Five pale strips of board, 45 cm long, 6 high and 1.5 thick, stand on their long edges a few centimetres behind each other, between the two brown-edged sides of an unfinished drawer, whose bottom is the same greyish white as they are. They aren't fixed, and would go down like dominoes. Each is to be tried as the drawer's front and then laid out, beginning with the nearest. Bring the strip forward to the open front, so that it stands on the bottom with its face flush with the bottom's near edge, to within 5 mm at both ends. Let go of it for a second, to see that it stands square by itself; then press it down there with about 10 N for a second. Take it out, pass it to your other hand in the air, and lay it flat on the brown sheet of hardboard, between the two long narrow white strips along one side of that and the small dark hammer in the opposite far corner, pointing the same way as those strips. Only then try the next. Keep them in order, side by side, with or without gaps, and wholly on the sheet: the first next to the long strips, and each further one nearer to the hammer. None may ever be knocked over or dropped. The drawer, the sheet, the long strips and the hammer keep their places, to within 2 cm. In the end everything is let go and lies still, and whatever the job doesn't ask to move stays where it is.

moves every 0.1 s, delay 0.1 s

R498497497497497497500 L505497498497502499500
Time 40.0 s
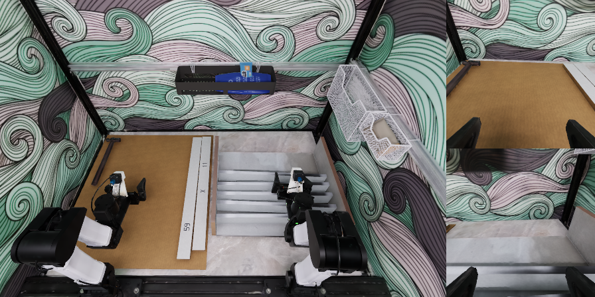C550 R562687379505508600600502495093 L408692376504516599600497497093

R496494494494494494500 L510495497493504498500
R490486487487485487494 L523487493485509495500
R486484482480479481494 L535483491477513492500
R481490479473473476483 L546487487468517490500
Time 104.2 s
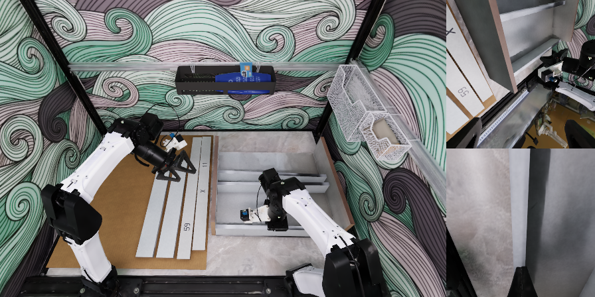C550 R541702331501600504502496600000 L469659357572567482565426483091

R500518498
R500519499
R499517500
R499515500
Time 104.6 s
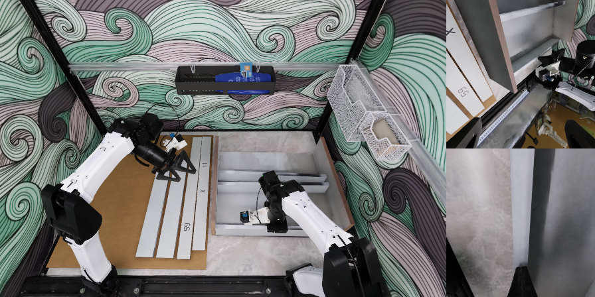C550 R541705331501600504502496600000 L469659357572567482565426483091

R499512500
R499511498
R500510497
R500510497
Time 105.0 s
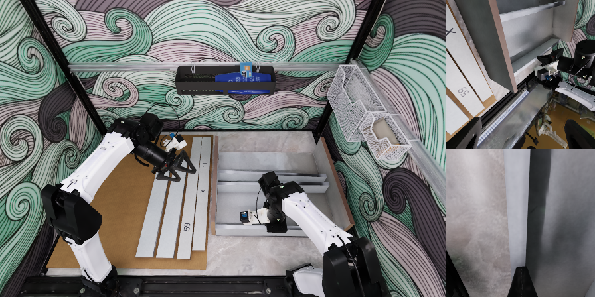C550 R541706332500600505502495600000 L469659357572567482565426483091

R500510497
R500510496
R500510497
R500510497
R500510497
R500510496
R500510497
R500510497
R500510497
R500511497
R500511497
R500511497
R500511496
R500511496
R500511496
R500511496
R500511496
R500511496
R500511496
R500511496
R500511496
R500511496
R500510496
R500500500500500500500
hold
R500499500
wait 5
R500494498499500500500
R500489497497501500500
R500487497497501500500
R499487498
R500492498498501500536
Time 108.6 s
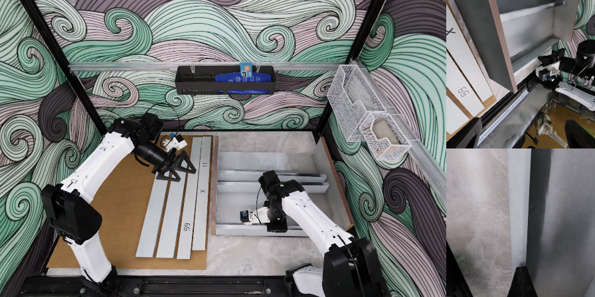C550 R541703332501600504502496600000 L469659357572567482565426483091

R500495497498501500536
R500495499499501500523
R499495500
R499495501
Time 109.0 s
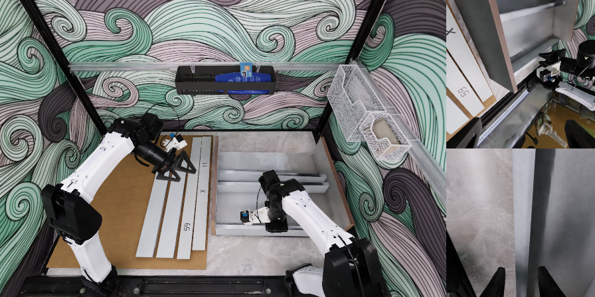C550 R541703331501600503502497600035 L469659357572567482565426483091

R499496501
R499506500
R500514499
R500524499
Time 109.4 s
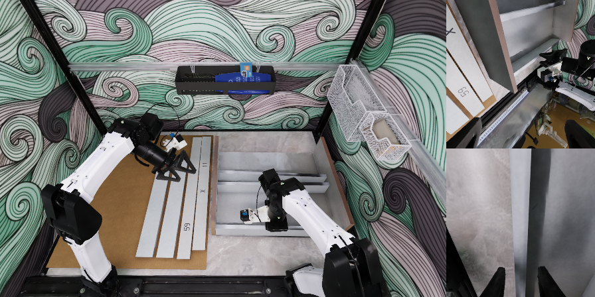C550 R541703331501600503503497600035 L469659357572567482565426483091

R500531499
R499529501
R499523503
R498515504
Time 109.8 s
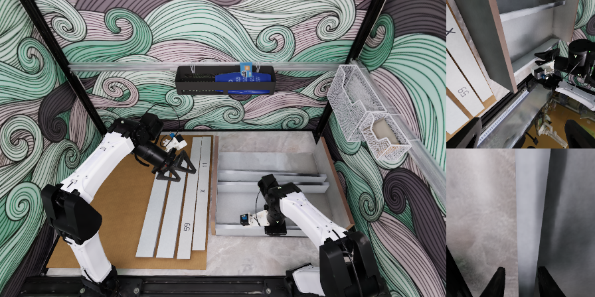C550 R541710330502600501503499600035 L469659357572567482565426483091

R499510503
R499507502501500501465
R500506500500500500465
R500506499500499500486
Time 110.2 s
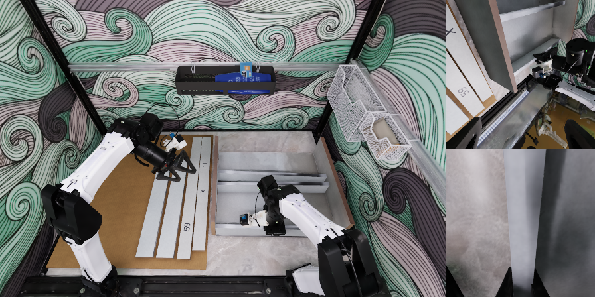C550 R541711331501600502503498600015 L469659357572567482565426483091

R500506499500499500486
R500506499500499500486
R500501498
R500495497
R501482490
R501470483
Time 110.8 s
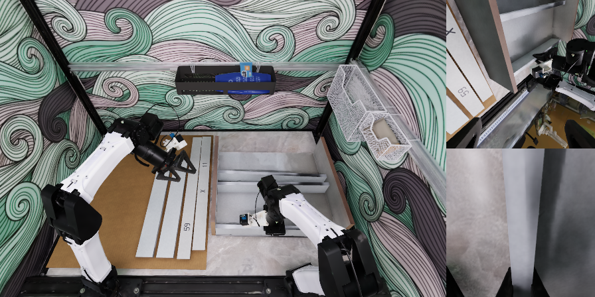C550 R541711330501600502503498600015 L469659357572567482565426483091

R501446480505500500490
R501428480511500500490
R502415484518500499490
R505411486522501498490
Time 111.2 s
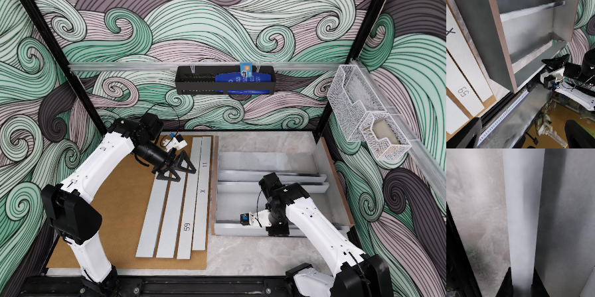C550 R540692326499599512502488599015 L469659357572567482565426483091

R501410493529500499490
R502412498535500497490
R480436505532488499490
R458456513528477501490
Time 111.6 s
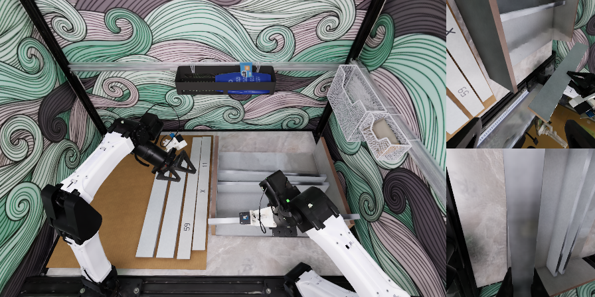C550 R535665323493592539493460591015 L469659357572567482565426483091

R439477521522468502490
R426482528520462505490
R417482533519457509490
R411481533518452512490
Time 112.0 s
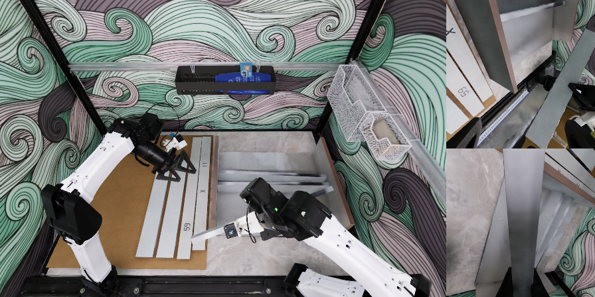C550 R517665326480588542461453579015 L469659357572567482565426483091

R408483531517448514490
R405485530517446516490
R411488529516450518490
R416488528516453520490
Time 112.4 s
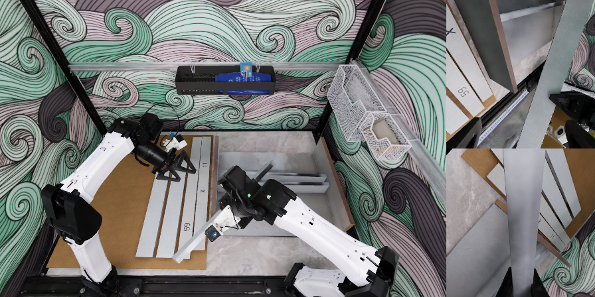C550 R494671332458587527431450553015 L469659357572567482565426483091

R433481523516463519490
R447476519515471518490
R463469514514482517490
R474467512513489515490
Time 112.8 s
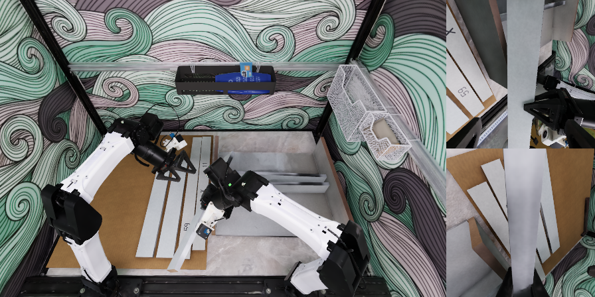C550 R480675335445582514423444530015 L469659357572567482565426483091

R481468511512494513490
R484470511511496512490
R485471511510497511490
R486471511510497511490
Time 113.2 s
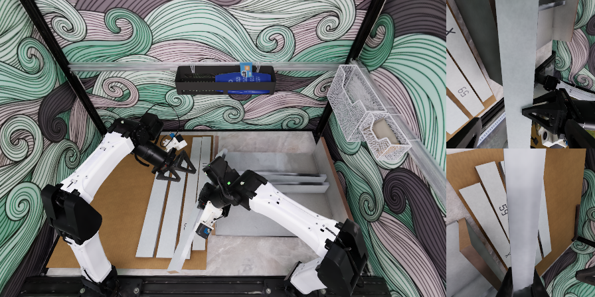C550 R478674335442580513424441526015 L469659357572567482565426483091

R487473511509498510490
R490478509507499508490
R494485505505500506490
R497490502503500503490
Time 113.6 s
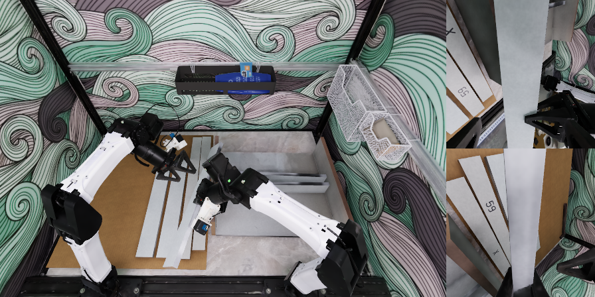C550 R475669338436575517428434521015 L469659357572567482565426483091

R500494501
hold
hold
hold
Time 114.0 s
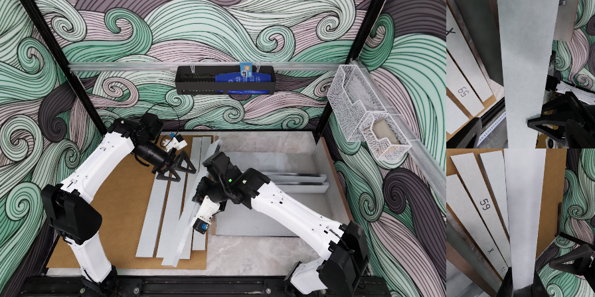C550 R475667338435574518429433520015 L469659357572567482565426483091

L507506498
L513512497
L523520494
L529524496
L525521499501499499495
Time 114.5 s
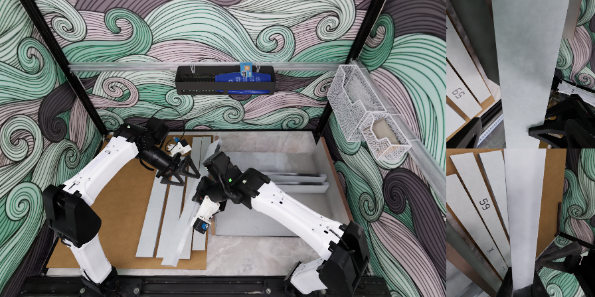C550 R475667338435574518429433520015 L475664353571567479565426484091

L520515504502498499495
L511506508503497499500
L505502508502498499500
L502500506
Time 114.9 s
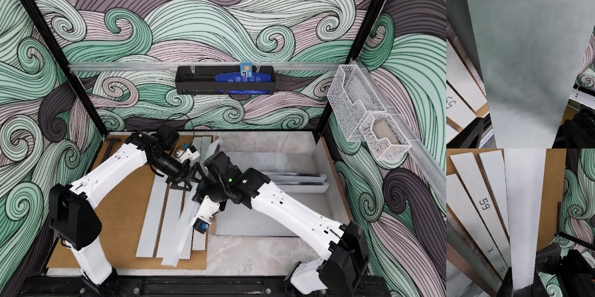C550 R475667338435574518429433520015 L479668353572567480564425483086

L501500504
L501500503
L501500503
L500500503501499500460
L500500503501499500460
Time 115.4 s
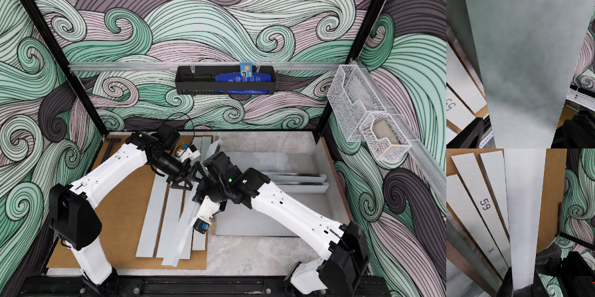C550 R475667338435574518429433520015 L480668353572566480564425483067

L500501502501499500478
L500500501500499500485
L500500501500500500485
L500500501500500500485
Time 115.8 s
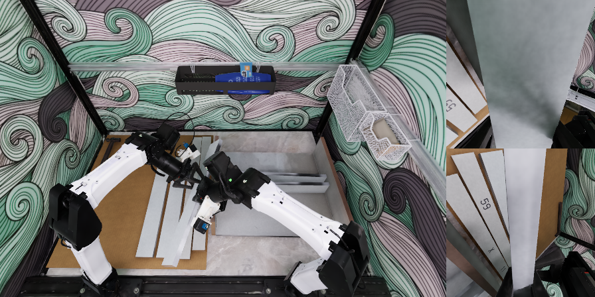C550 R475667338435574518428433520015 L480668353572567481564425483061

R499501499500500500524
R499501499500500500524
R500501499500500500520
R502510498497500498500 L501498499
R502513498497500497500 L501498499
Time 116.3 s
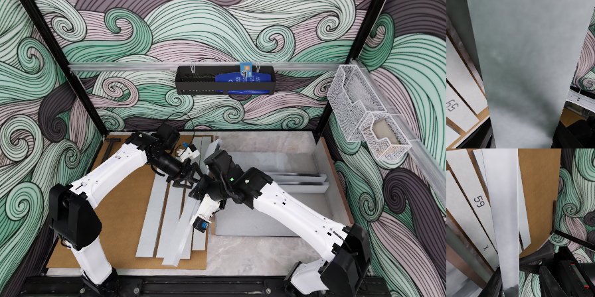C550 R474664339433572520431430518038 L479668354571568482566427483061

R502512497497500497500 L501498499
R502512497497500497500 L502498498
R509504496497500497500 L502498498
R516496494497500497500 L502498498
R534490498494506495500 L493502504500500501490
R550482504492512494500 L486505510500499504490
R562491518487523491500 L467513523502497511490
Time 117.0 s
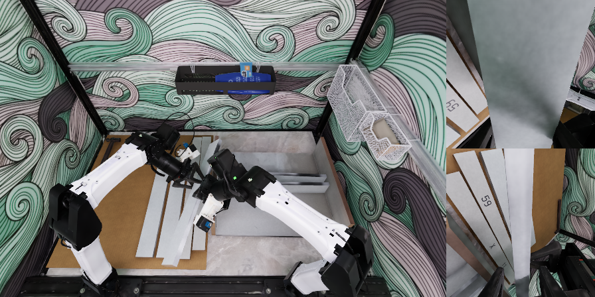C550 R482663341437575521430433525038 L478669354571568482566427483061

R566507527482531487500 L450521536504495517490
R568527531476537484500 L435528544505494523490
R568538535473540482500 L427534543506494527490
R569543536473542481500 L422538534504495530490
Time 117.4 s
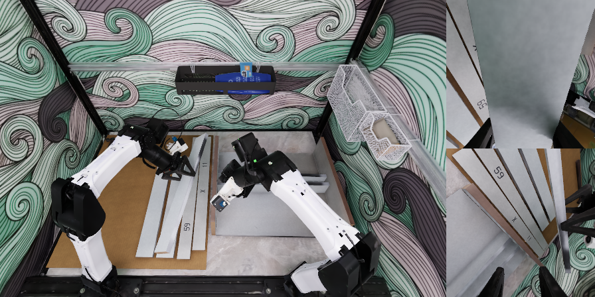C550 R502665353453584527438447558038 L462674369562578491577438487061

R569544536474543481500 L419541526504495532490
R569545535475543481500 L417544517503495533490
R569547534475542482500 L415547511502495534490
R565551531476540483500 L414552504501495535490
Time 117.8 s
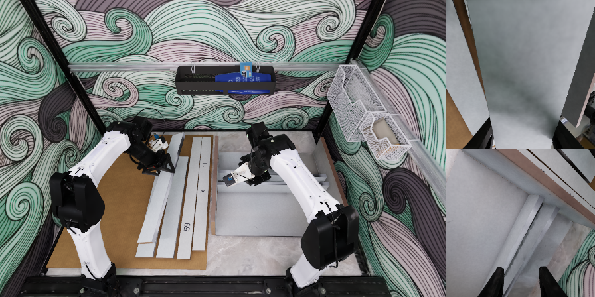C550 R523679368479595521465473589038 L439686376539592498592461492061

R561553527477538483500 L412552501501495536490
R546549516482529486500 L421552502503496533490
R534544508486521489500 L430550504504496529490
R521531500491513492500 L451544505504499522490
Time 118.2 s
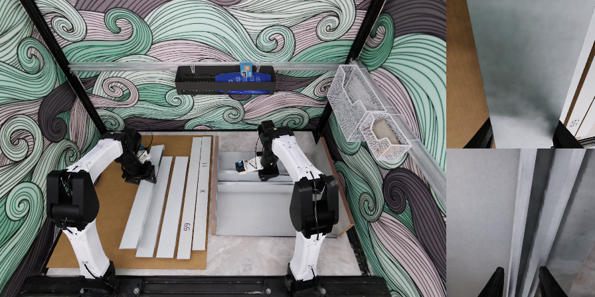C550 R538695377496600507494493600038 L417704375514599498599486500061

R514523499494508494500 L468539506504500516490
R509517495494505496500 L481530506503501512490
R507514493494503497500 L485525503501501509490
R507512491494502497500 L487516501500501508490
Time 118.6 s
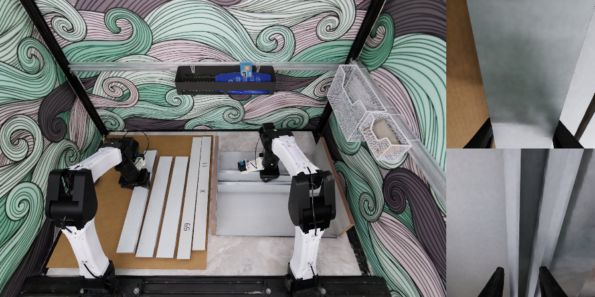C550 R540698379498600507499493600038 L412713377507600502600493501061

R507511490494502497500 L488510499499501507490
R506511490493501497500 L489508497498501508490
R506510490494501497500 L489508494497501508490
R506509491494501497500 L489507493497501508490
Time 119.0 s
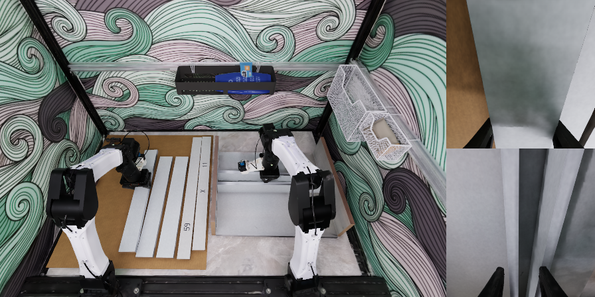C550 R540699379499600506500494600038 L412714379507600504600493501061

R504506491495501498500 L488507493497501507490
R503503494496500499500 L490507493497501506490
R501501496 L492505495498501505490
R500500498 L495502497498501503490
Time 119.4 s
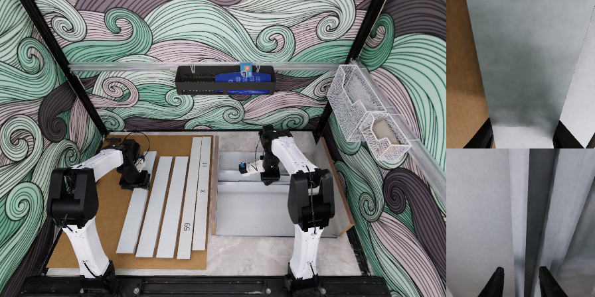C550 R542701377501600502501498600038 L410716377502600502600498500061

L497500498
hold
R499499502
R499499502
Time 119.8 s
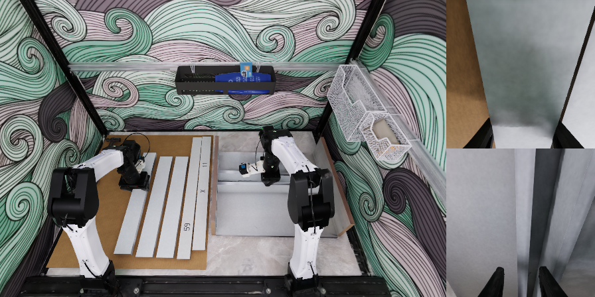C550 R542701376501600501501499600038 L409716377501600502600499499061

R499498502
R499498502
R499498502 L501498501
R499498502 L501498502
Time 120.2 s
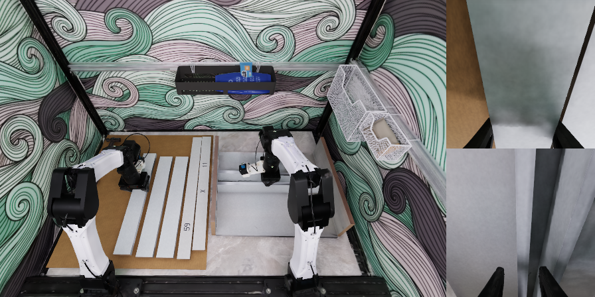C550 R542701376501600501501499600038 L409716376501600501600499499061

R499498502 L501499502
R499498502 L501498503
L501498503
L501499503
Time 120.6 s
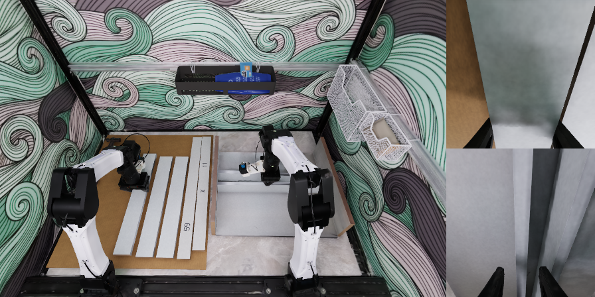C550 R542700377501600502501498600038 L409716376501600501600499499061

L500499502
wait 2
R500505499 L501506500
R500509499500501500500 L502512499499500500490
R500516499 L501517499
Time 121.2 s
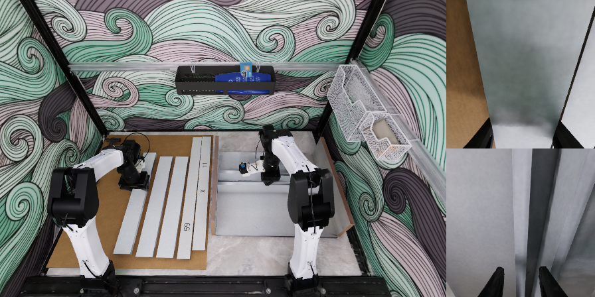C550 R542700377501600502500498600038 L409716377501600501600499499061

R500522499 L500520499
R500526499 L500519498
R499527501 L500516497
R499523502 L500512497
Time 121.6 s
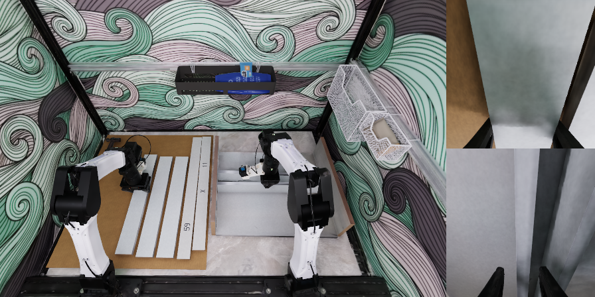C550 R542706376501600501500499600038 L409720377501600500600499499061

R499519502 L500509497
R500512502 L500508497500499500514
R500508501 L500508497500499500506
R500506500 L500508497
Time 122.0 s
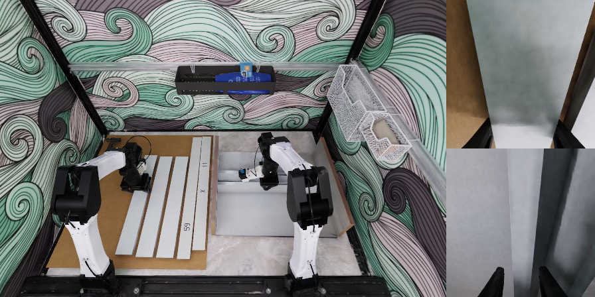C550 R542709377501600502500498600038 L409720377501600501600499499070

R500506499 L500508496
R500506498 L500507496
R500505498 L500504498
R500503499 L500504498
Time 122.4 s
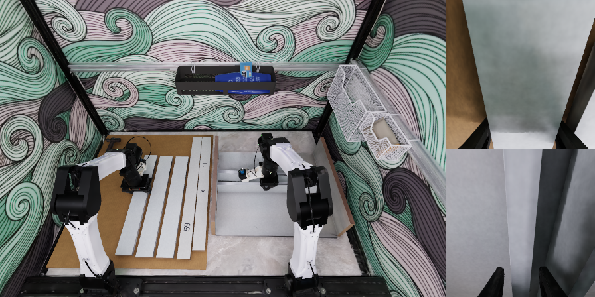C550 R542711377501600502501498600038 L409721377501600501600499499066

L500495498
L500486497
L500471498
L500456498
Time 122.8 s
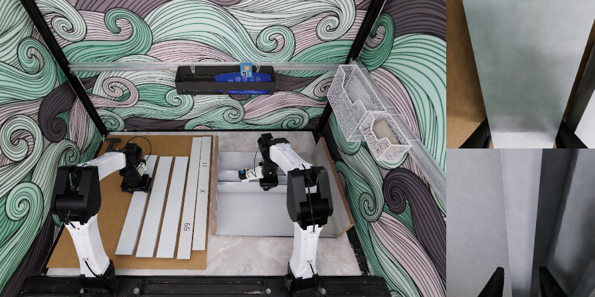C550 R542711377501600502501498600038 L409721376501600499600499499066

R501501499500500500462 L507432498501500497500
R500501499500500500462 L515415496501501494500
R500492495500500500484 L536416485499504486506
R500483492500500500487 L556427473496507479506
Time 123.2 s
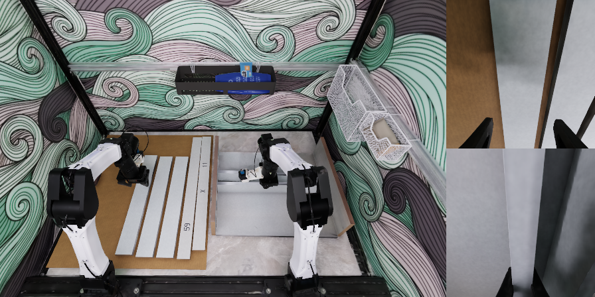C550 R542711377501600502501498600015 L411705379503600502600497499067

R500480475500500500486 L570439461492509473509
R500477457500500500486 L576443459491509470506
R500478439 L576440463493508468509
R498480436 L576436465494507467506
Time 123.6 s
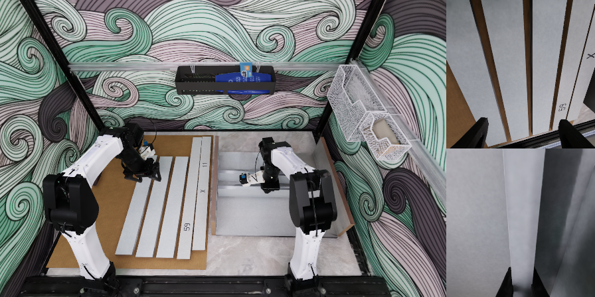C550 R542710365501600498502502600015 L433687371529595495595470489080

R498483439505501500490 L577433466495507466508
R497486443506501500490 L577432466495507465505
R498490449506502500490 L570436468495507468507
R497494453506501500490 L564439470495506470505
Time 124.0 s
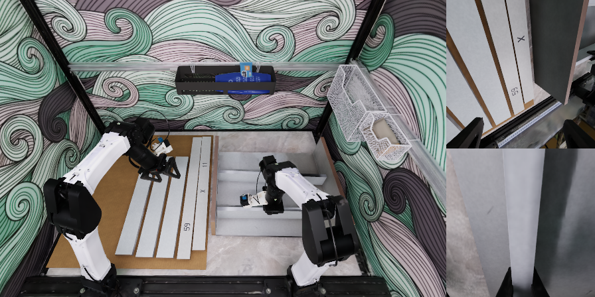C550 R542709342501600497502503600015 L456672363556582487580443483089

R498500465506501500490 L547450477496504476500
R498503475506501500490 L534459482497503481500
R498501489506502500490 L519468488499501487500
R498499497506501500490 L511473493501500491500
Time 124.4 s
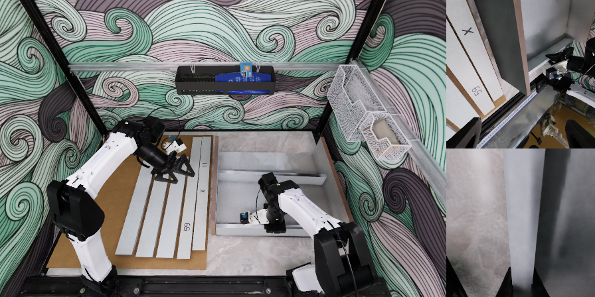C550 R541711331501600499502501600015 L467665358568571480569430484092

R499499498503501500490 L507477494502500493500
R499499498 L506478495503501494500
R499499499 L506479495504501494500
R499499499 L505479495504501495500
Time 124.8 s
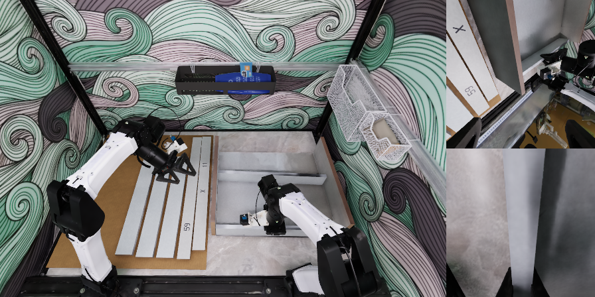C550 R541711331501600501502499600015 L468663358569569480568428486092

R499499499 L504482496504501496500
R499499498 L503487497502501497500
L501495498
L500502499
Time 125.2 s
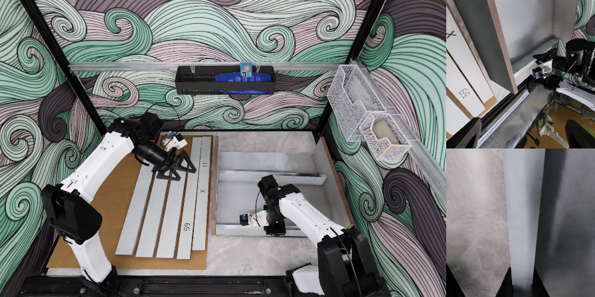C550 R541711331501600502503498600015 L469658357572567483564426482092

L499504499
L499504500
L499504500
L500504501
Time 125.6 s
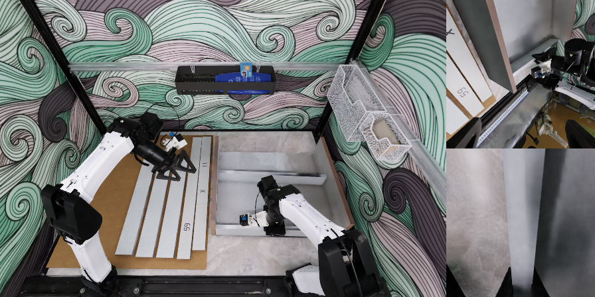C550 R541711331501600502503498600015 L469658357572567482564426483092

L500503501
L500503501
L500503501
L500503501
L500503501
L500503501
L500503501
L500503501
L500502501
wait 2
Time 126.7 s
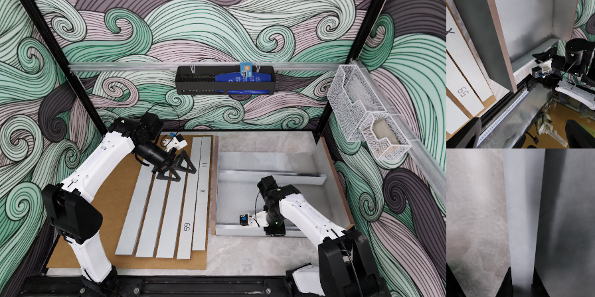C550 R541711330501600502504498600015 L469658357572567481565426483092

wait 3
R500500501
R500500501501499500520
R500500501501499500520
R500500501501499500517
hold
R500502501
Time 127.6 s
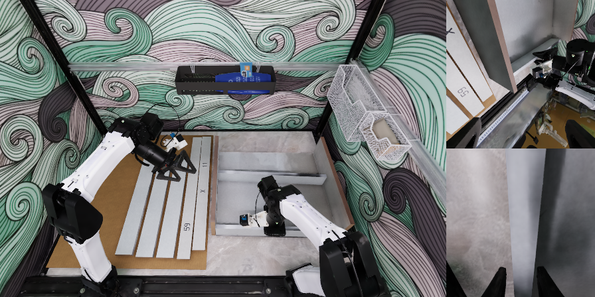C550 R541711330501600502503498600033 L469658357572567481565426483092

hold
R500494501
R500486501
R499477501
R498469502
R498472502
R499478499
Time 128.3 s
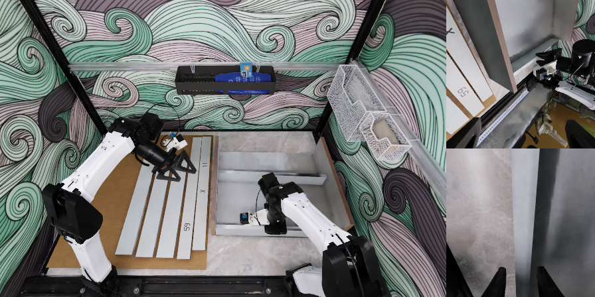C550 R541704331500600503503497600033 L469658357572567481565426483092

R500487498498500500467
R500492499499501500467
R499494501500501500486
R499494503
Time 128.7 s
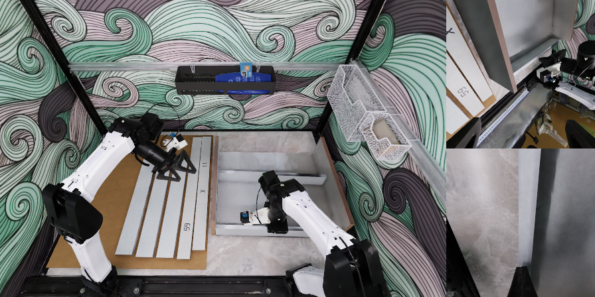C550 R541703329501600501503499600000 L469658357572567481565426483092

R499494503
R498494504
R498500504
R499506502
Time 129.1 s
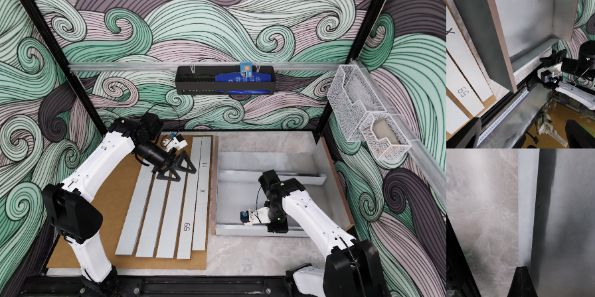C550 R541701330501600502503498600000 L469658357572567481565426483092

R500511501
R500515501
R500518500
R500519500
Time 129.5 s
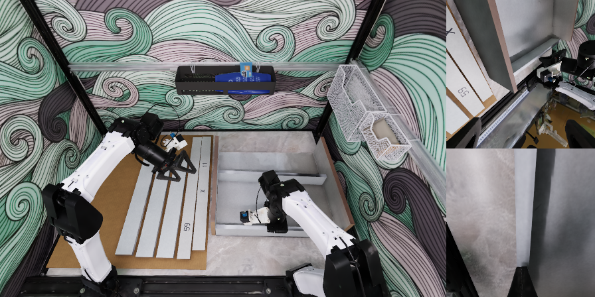C550 R541703330501600502503498600000 L469659357572567481565426483092

R500517501
R500515501
R499511501
R500510501
